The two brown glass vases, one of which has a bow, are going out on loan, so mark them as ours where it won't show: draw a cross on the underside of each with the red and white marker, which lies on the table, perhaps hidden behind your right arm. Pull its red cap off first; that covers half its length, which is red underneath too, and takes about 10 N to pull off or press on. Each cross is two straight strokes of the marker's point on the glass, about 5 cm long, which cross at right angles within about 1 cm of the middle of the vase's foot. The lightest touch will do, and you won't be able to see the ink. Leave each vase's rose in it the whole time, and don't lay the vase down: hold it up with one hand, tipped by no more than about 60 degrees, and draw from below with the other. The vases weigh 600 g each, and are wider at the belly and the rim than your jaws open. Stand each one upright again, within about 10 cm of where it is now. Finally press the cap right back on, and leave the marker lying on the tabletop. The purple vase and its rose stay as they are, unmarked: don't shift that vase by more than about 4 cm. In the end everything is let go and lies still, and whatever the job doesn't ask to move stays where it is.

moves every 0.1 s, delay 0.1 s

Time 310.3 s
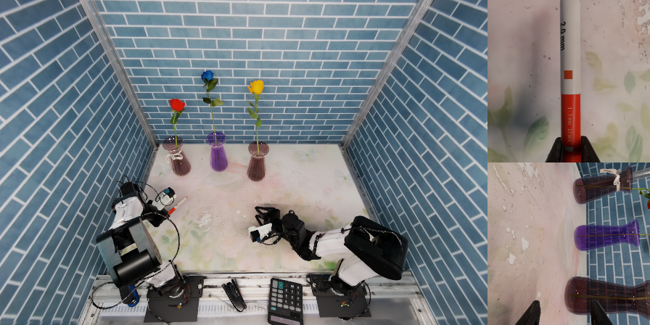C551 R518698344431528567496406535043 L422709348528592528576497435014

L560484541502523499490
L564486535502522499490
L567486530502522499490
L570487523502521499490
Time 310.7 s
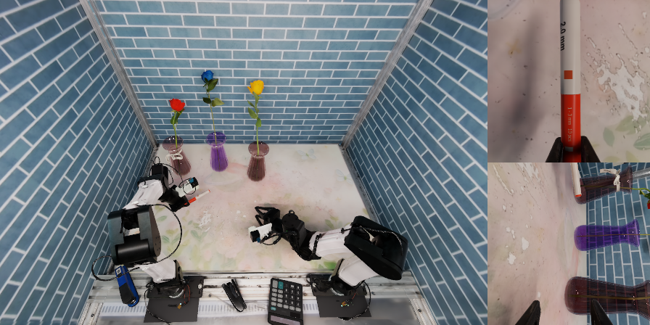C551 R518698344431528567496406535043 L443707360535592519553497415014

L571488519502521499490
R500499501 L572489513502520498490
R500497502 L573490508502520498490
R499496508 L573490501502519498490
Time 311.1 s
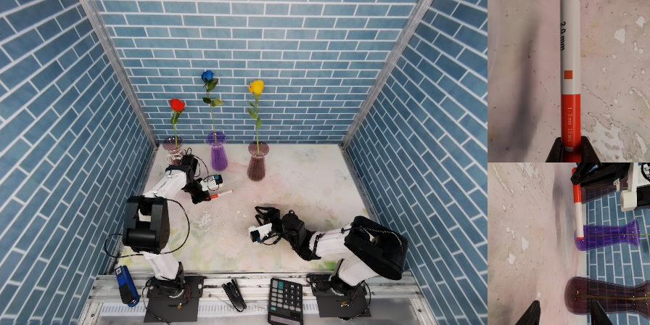C551 R517698344431528567497406535043 L467705365539592509529497404014

R499497513 L574490497502519498490
R500502517 L567491493502517498490
R502509520 L560492492502515498490
R502515514499499497500 L539493495502509498490
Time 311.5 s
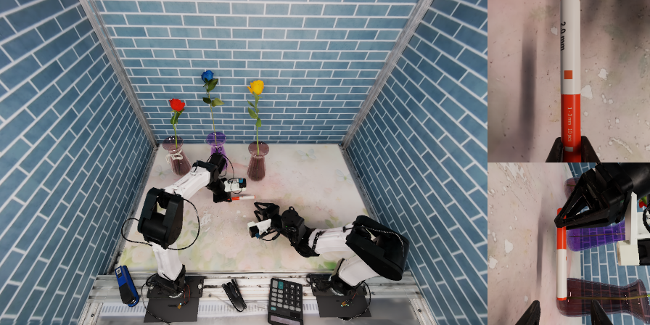C551 R517694348432525569499406533043 L491704362540592499506497400014

R501514508499499498500 L524492499502504498490
R499507503 L511492503502501498490
R499503503 L505492506502499498490
R500503503 L504493506502500497490
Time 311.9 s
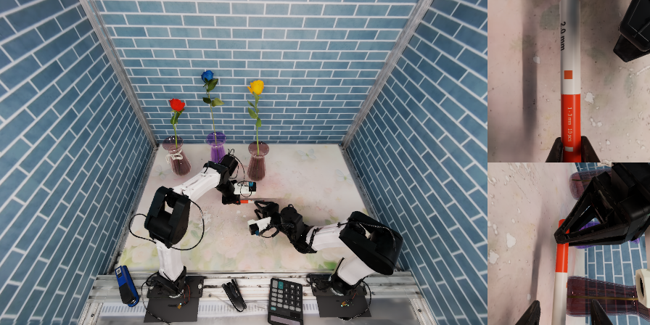C551 R517697351432527568498406535042 L499704359539592496499496400014

R500503503 L504493506502500497490
R500504503 L504493505502500497490
R500504503 L504493505502500497490
R501503502 L504494505502500497490
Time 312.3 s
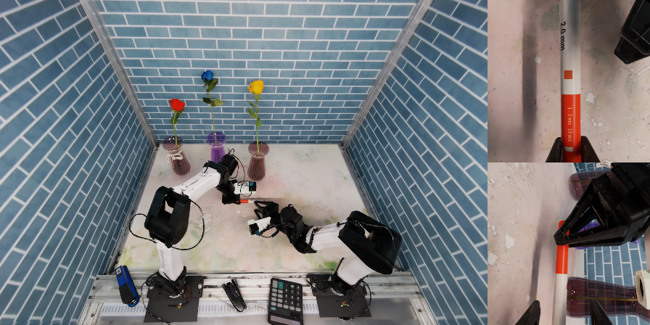C551 R517697351432527568498406535042 L499704359539592496500496400014

L504495504
L503496503
L503496502
L502497502
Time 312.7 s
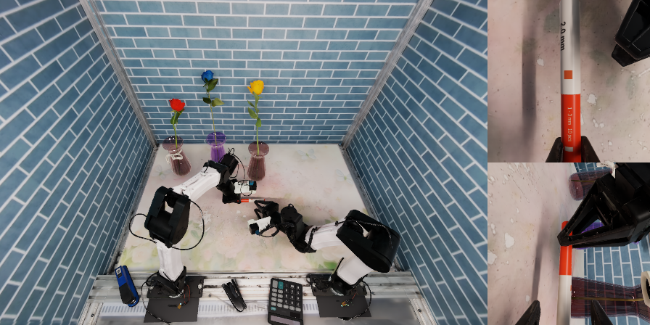C551 R517698351431526568498406534042 L500703360540592497500497400014

L502497502
L501497502
L500498501
hold
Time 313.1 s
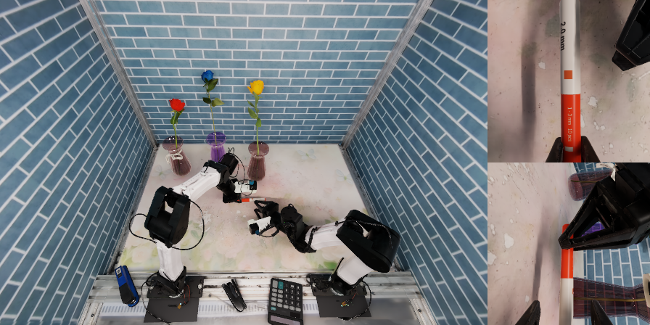C551 R517698351431526568498406534042 L500703360542591498499498400014

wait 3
R500503502
R500503504
R500506511498501500494
R499505516499501501494
R497502515
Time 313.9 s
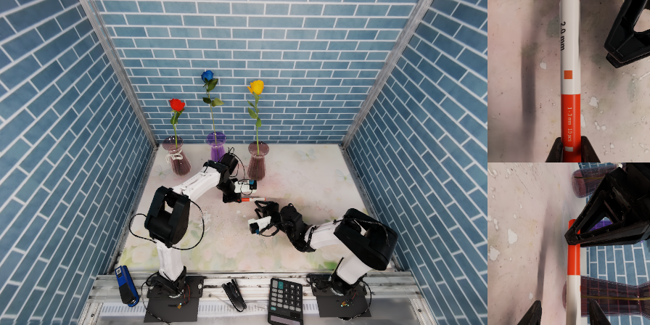C551 R518700352432528568497407535040 L500703361542591498499498400014

R497500513
R496498511500499503500
R496497512
R496498511
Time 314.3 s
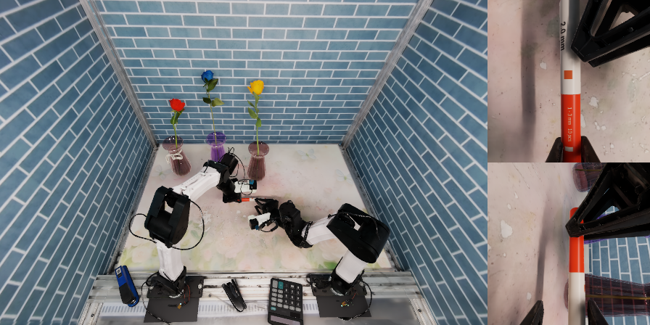C551 R518702358433529569498407537037 L500703361542591498500498400014

R496497506
R496498505
R496498506
R496499508
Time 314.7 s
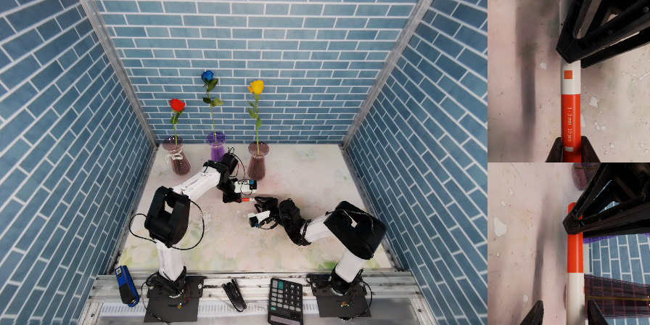C551 R518703360433529568498407537037 L500703361542591498500498400014

R497498507
R497497505
R497496503
R497496502
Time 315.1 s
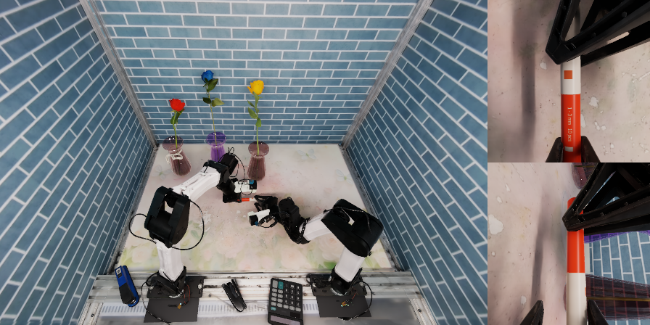C551 R518703361433529568499407538037 L500703361542591498500498400014

R497497501
R497497501
R498498501
R498498501
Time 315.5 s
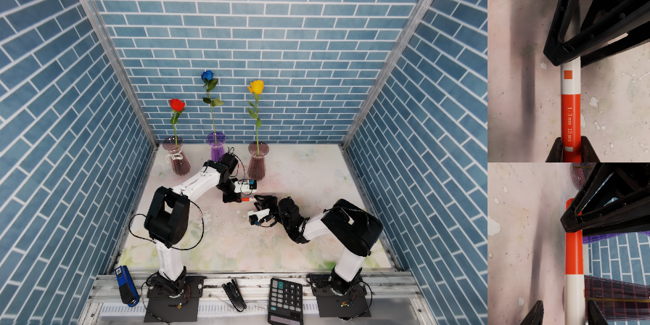C551 R517703362432528568499407537037 L500702361542591498500498400014

hold
R500500500500501500463
R500500500500501500462
R500501499500501499484
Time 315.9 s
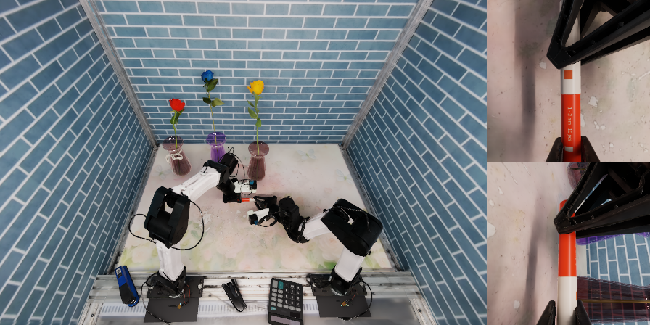C551 R517702362432527568500407536015 L500703361542591498500498400014

R501503499499501499487
R502503500499501499487
R502503500499501499487
R507506503499504498490 L493503500499499504490
R512509505498506497490 L486506499498498507490
R518512508497509496490 L478508498497496510490
R522516510497511494490 L471511497497495513490
R527518511496513493490 L467512497496495515490
R531520513496515492490 L462514496495494517490
R533522514496516492490 L458515495495494518490
R537523515495518491490 L455516494495493520490
R539525516495519490490 L452516493494493521490
R542526517495520490490 L448517493494492523490
R544527518495521489490 L446518492493492524490
R546528519495522489490 L443519491493492525490
R547518513496515492490 L446510494495494518490
R546505507497508496490 L452501496496497509490
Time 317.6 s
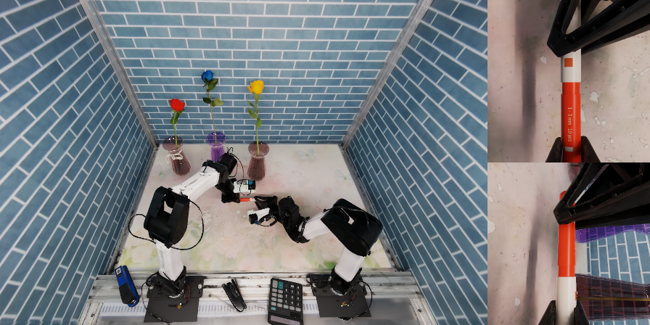C551 R519703363435528570500407537014 L496704361538593499502498400014

R533491494500498499490 L474489494499503498490
R515475484503488504490 L494480496503508489490
R502479483503487504490 L503484496502508489490
R498491485501489502490 L505492495500507493490
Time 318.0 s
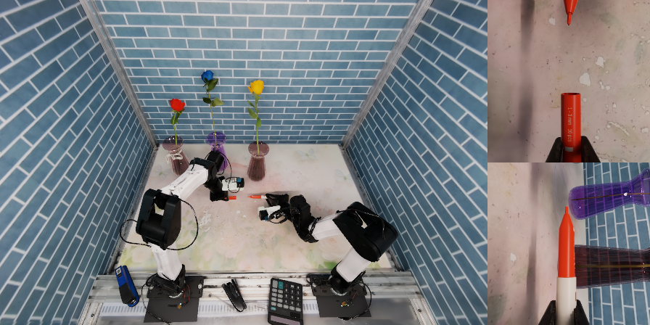C551 R531700365438528574501407537014 L485700362537593500505498400014

R497502488499493500490 L505500494499505497490
R499504490499495499490 L504502495498504498490
R501503492499497499490 L503502495498503499490
R501503493 L502503495498503499490
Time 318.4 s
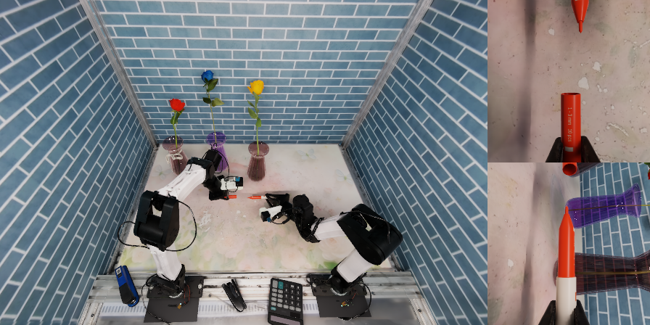C551 R530699364434527570500407536014 L486699362541591500502499400014

R502502494 L501503496
R501499497 L501503496
R501498499 L501503497
L500503498
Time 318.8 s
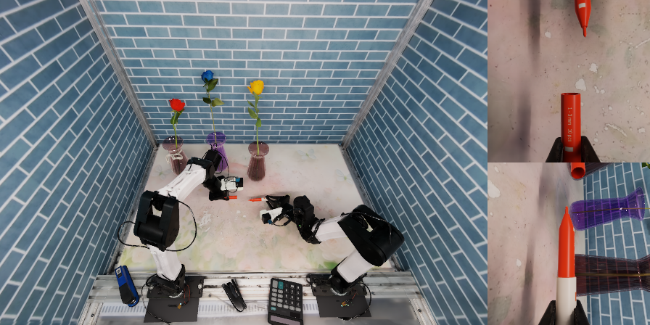C551 R530700362433528569499407537014 L487699361542591499500499400014

L500503499
L500503500
L500503500
L500503500
L500503500
L500503500
L500502500
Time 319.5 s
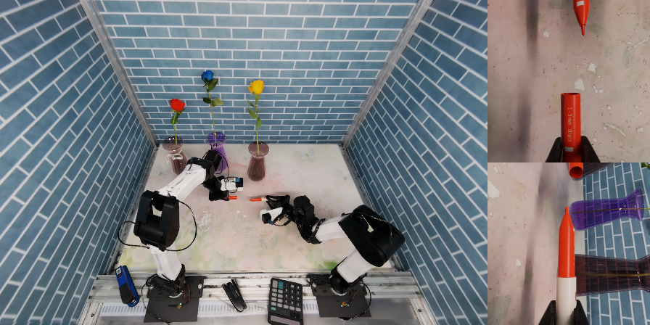C551 R530700362433528569499407537014 L487699361542591498499498400014

hold
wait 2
L498504501
L497508501
L492522503501502502490
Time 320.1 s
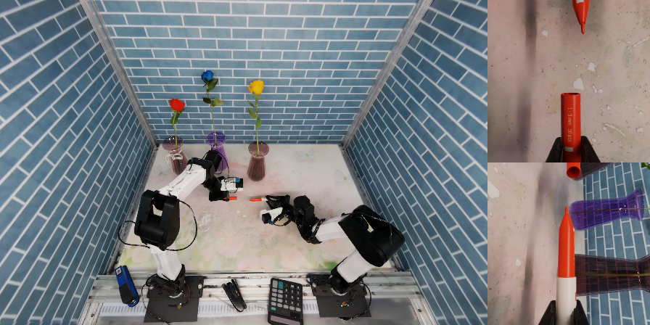C551 R530700362433528569499407537014 L486700360542591497499497400014

L488532506502504502490
L488529508503504502490
L487527509504504502490
L489522510505504501490
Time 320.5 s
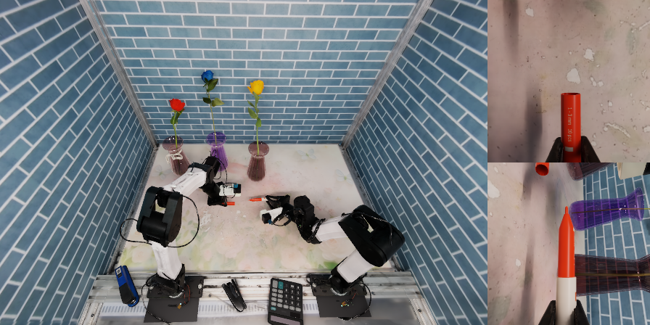C551 R530700362433528569499407537014 L484709359540591493497494400014

L489521509505503501490
L490518508504503502490
L493515508504502502490
L495512508505502501490
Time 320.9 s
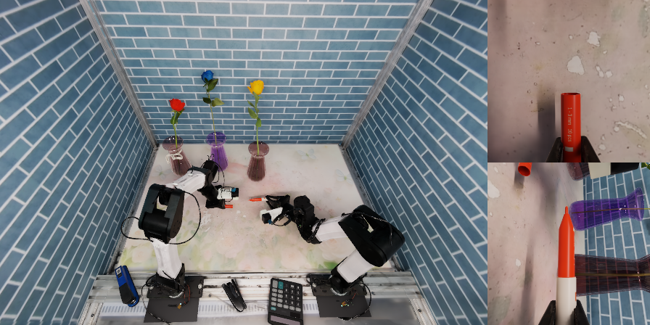C551 R530700362433528569499407537014 L481716359540591492494494400014

L495512507504501501490
L495511506503500502490
L495509507503500502490
L496509507503500502490
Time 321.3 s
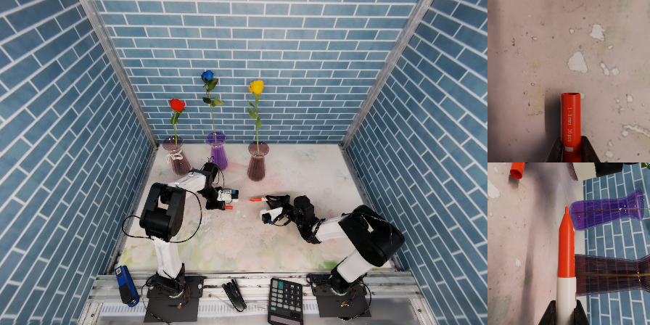C551 R530700362433528569499407537014 L481719359540591493493496400014

L495510506503500502490
L495509505503500502490
L495507505502499502490
L495503506503499502490
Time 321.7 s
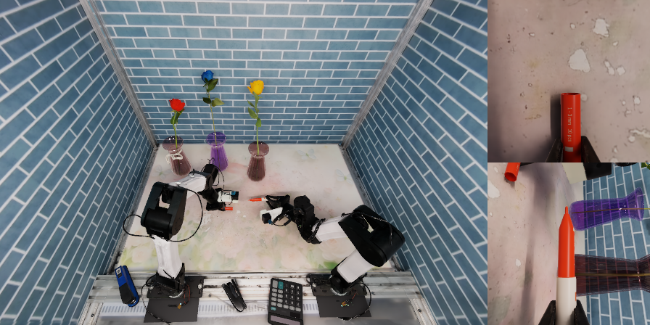C551 R530700362433528569499407537014 L481721359540591493492496400014

L495502506502499502490
L495502505
L495501505
L496501505
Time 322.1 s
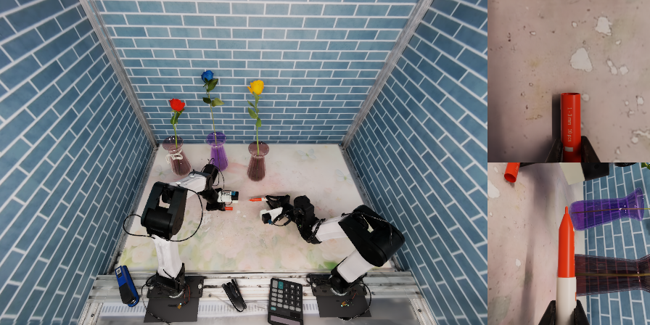C551 R530700362433528569499407537014 L481722360540592494493497400014

L497501504
L499500503
L499499502
L500498502
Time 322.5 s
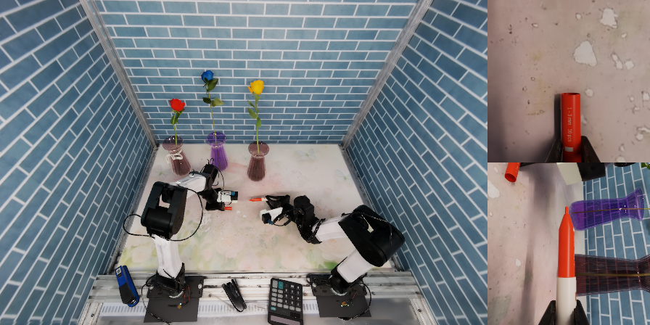C551 R530700362433528569499407537014 L480722361539592495493497400014

L500499502
L500499502
L500499502
L500499502
L500499502
L500499502
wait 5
L501499499500501499522
L501499499500501499522
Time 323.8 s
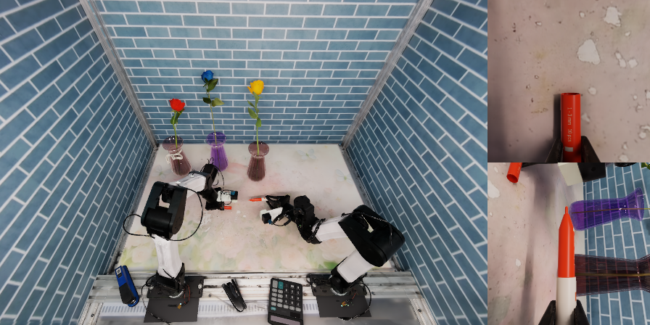C551 R530700362433528569499407537014 L480722361538592495493498400015

L501499499500500499519
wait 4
L500498499
L500496499
L496490502501499500500
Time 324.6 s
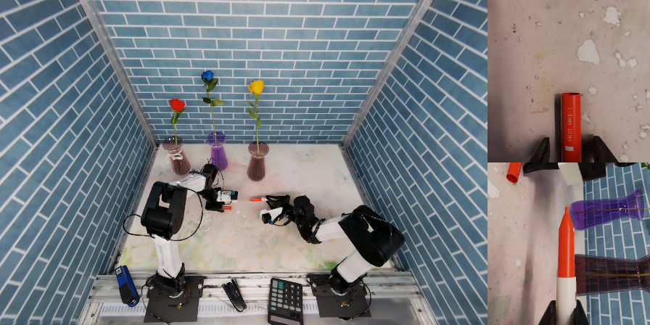C551 R530700362433528569499407537014 L480722361538592495493498400035

L493484504501498500500
L487479514505492500500
L483476523509487499500
L478479536514478498500
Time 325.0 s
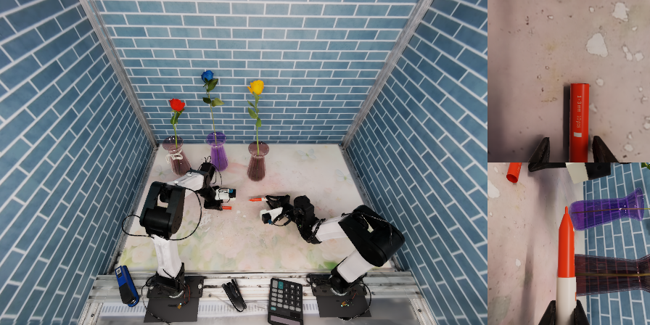C551 R530700362433528569499407537014 L477720363539592498497499400035

L475483548519470497500
L471488555522463495500
L468489560524459493500
L464481564527457490500
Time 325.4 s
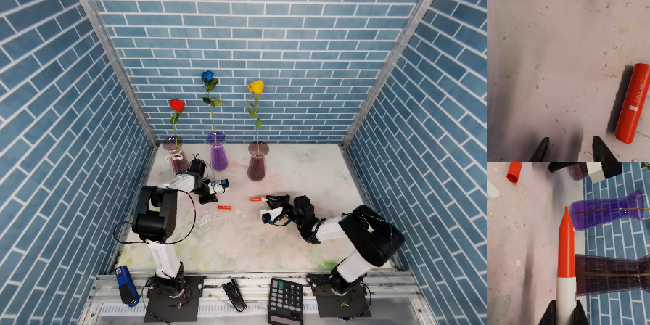C551 R530700362433528569499407537014 L469718375540589521525512404035

L461471567531456488500
L457461564534457485514
L454453562536458482514
L450445555538459480521
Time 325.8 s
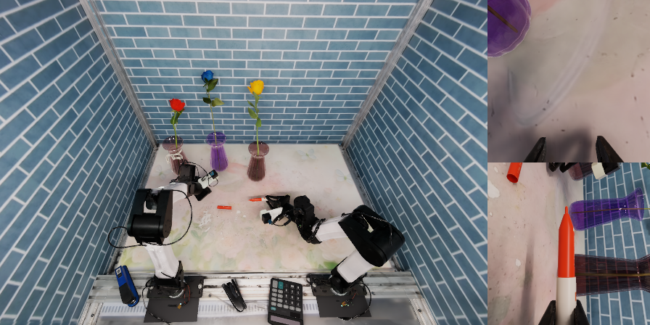C551 R530700362433528569499407537014 L457718388533578553563523426044

L447438549540460478513
L446431538542463476521
L444424530544465475514
L446420518544469475519
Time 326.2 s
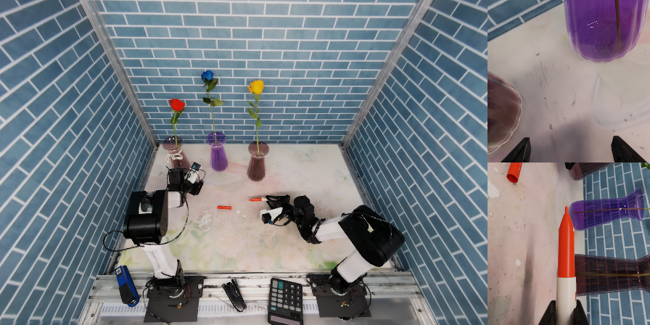C551 R530700362433528569499407537014 L441710398520554581590523462070

L449418509544473476512
L459426501539479480513
L467433496535483483507
L479447496527488489505
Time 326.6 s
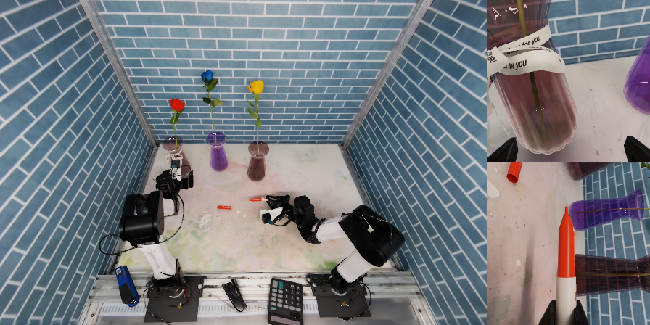C551 R530700362433528569499407537014 L427696400506524597599509491090

L486459497521491493500
L491469498515494497500
L492477498511495498500
L493482498509495499500
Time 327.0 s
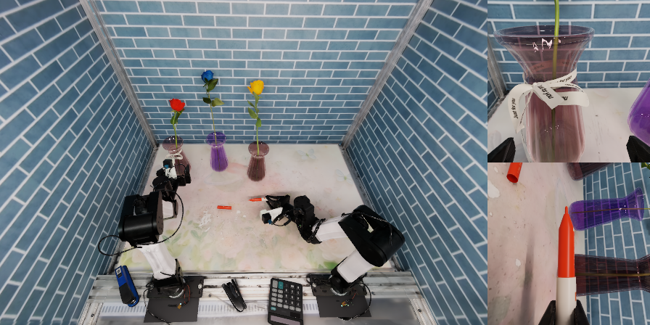C551 R530700362433528569499407537014 L424688399502510599600502498092

L494485498507495500500
L494485497507496501500
L495487498506497501500
L497488499506498501500
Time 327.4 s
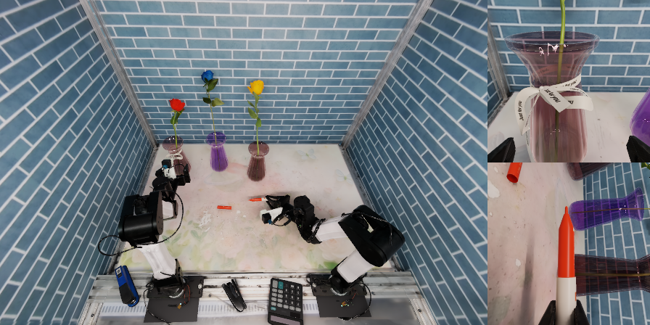C551 R530700362433528569499407537014 L423687399500508600600501500092

L498490500504498501500
L499494500
hold
hold
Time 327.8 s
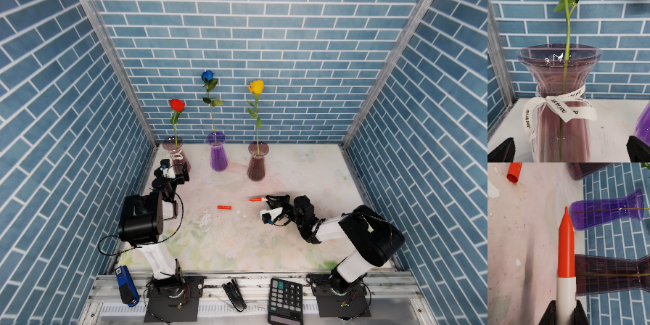C551 R530700362433528569499407537014 L422684399498503600600502502092

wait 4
L500499502
L499499505
L496497515
L493495526
L491496539
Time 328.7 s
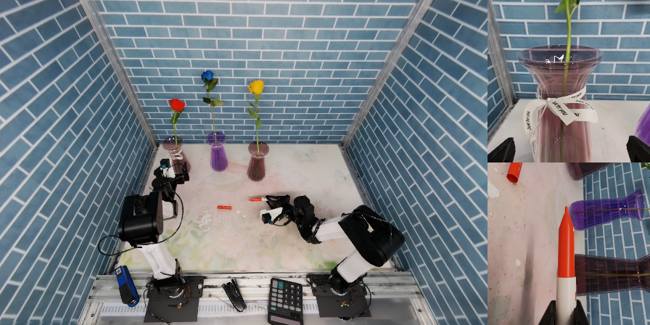C551 R530700362433528569499407537014 L422682400497502600600502503092

L491503543
L493510533496501499500
L496512528495501499500
L498511524496501499500
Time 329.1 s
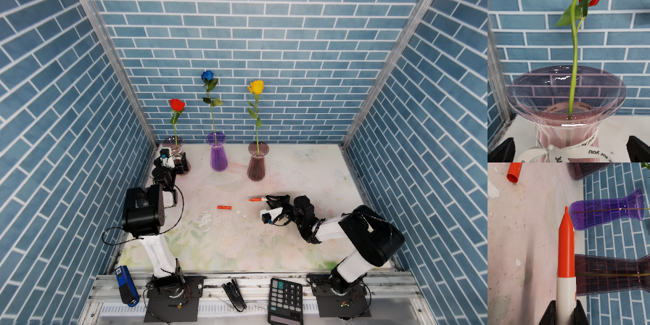C551 R530700362433528569499407537014 L420680411497500600600502503092

L498509525497501499500
L499509523497501499500
L499509517497501499500
L500509515497500499500
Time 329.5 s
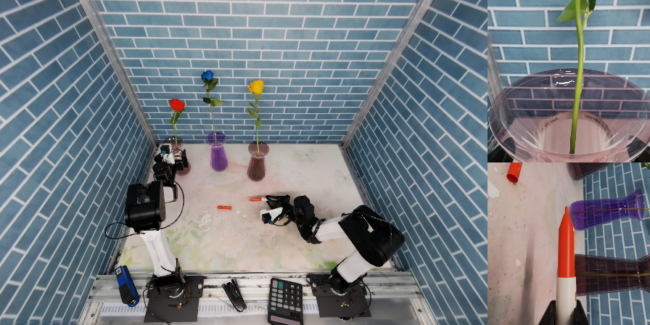C551 R530700362433528569499407537014 L418680417497501600600502503092

L500508514497500499500
L499508515
L500508515
L501508514
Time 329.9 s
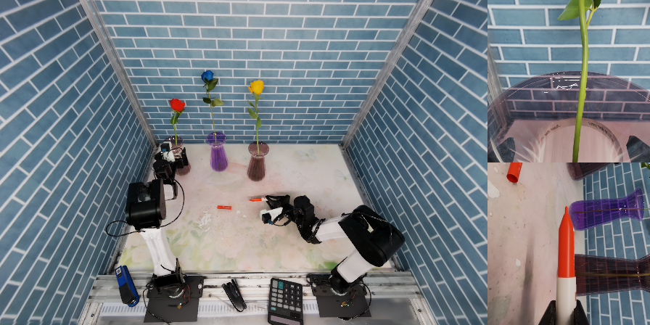C551 R530700362433528569499407537014 L418681420497501600600502503092

L501509512
L501508511
L501508509
L501507508
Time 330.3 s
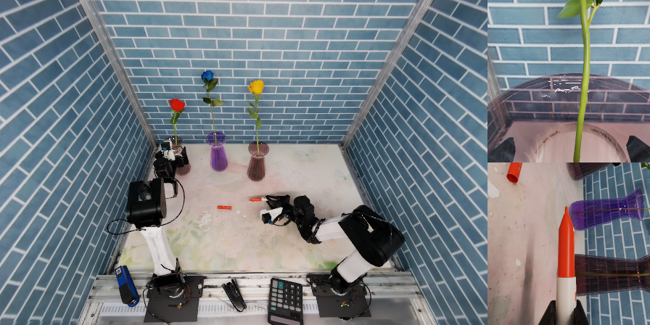C551 R530700362433528569499407537014 L418681422497501600600502503092

L502507507
L501507507
L501507506
L501507506
L501507505
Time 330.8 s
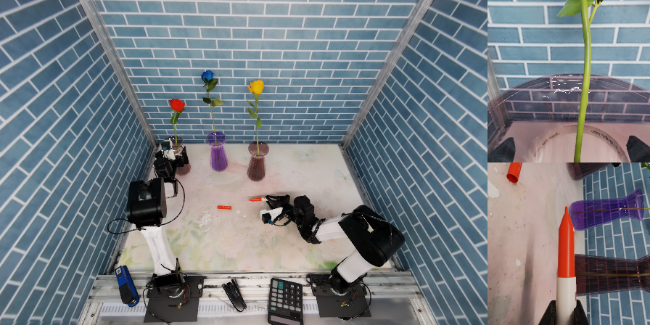C551 R530700362433528569499407537014 L418681423497502600600502503092

L501505503
L501502502
L500499500
hold
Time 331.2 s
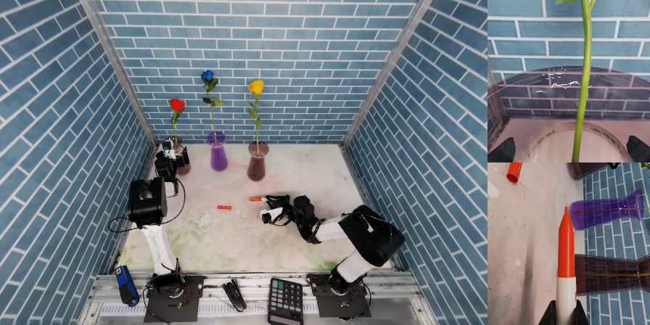C551 R530700362433528569499407537014 L418683424497504600600501503092

hold
hold
L500499500500500500460
L500499500500500500460
L500499500500500500460
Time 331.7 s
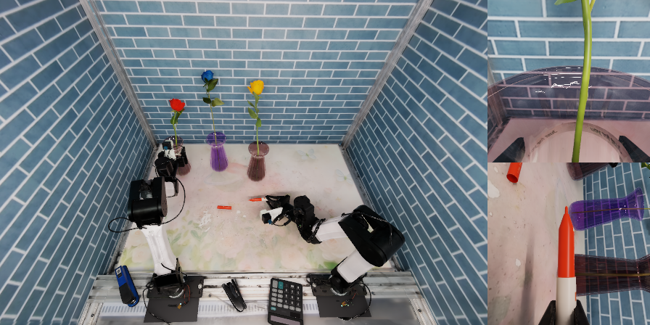C551 R530700362433528569499407537014 L418683424497504600600501503073

L499499500500500500460
L499499500500500500460
L499499500500500500460
L499498500
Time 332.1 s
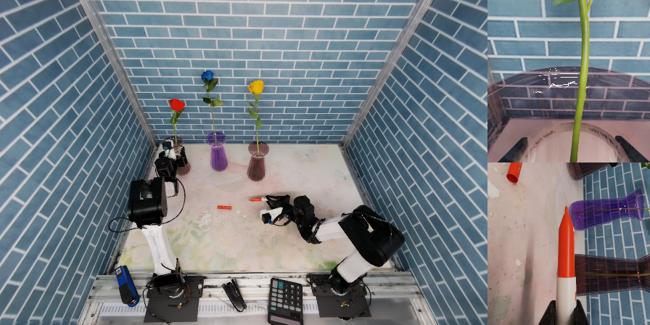C551 R530700362433528569499407537014 L418683424498504600600501502070

L499496500
R499499500499500501490 L500490500
R498499500499500502490 L500483500
R494496501497501506490 L500471500
R489494501495502510490 L500458499
